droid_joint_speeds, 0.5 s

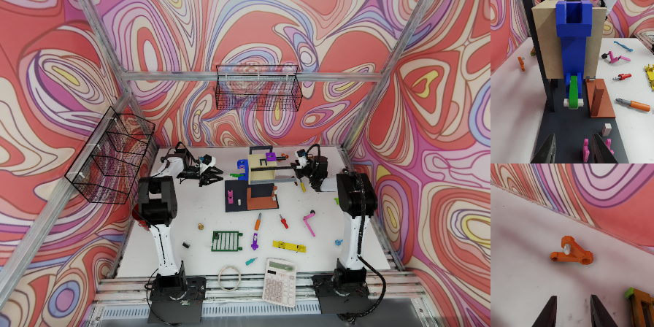R joints 2 128 69 36 -24 -17, 564 -222 61, 82 43 -38, 49 -86 10, 29. L joints 3 121 92 -59 74 88, 413 160 163, 6 -96 -28, -100 -6 -1, 31. Camera -123 65 890, 64 -2 -77, -2 -100 1

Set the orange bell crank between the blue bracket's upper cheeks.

[0.02, 0.13, 0.03, 0.17, 0.00, 0.06, 0.69, 0.00, 0.00, 0.00, 0.00, 0.00, 0.00, 0.65]
